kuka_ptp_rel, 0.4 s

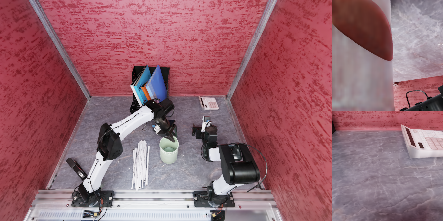R joints 3 90 21 49 2 2, 392 -292 101, 94 2 -34, 2 -100 0, 97. L joints -45 133 128 -74 38 -109, 273 -110 154, -33 -54 -77, 87 -50 -2, 34. Camera -130 -68 882, 64 0 -77, 0 -100 0

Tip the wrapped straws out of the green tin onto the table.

L: PTP_REL {A1 2.78, A2 -0.49, A3 14.38, A4 -11.58, A5 0.36, A6 3.60}
L: GRIP(63.9)
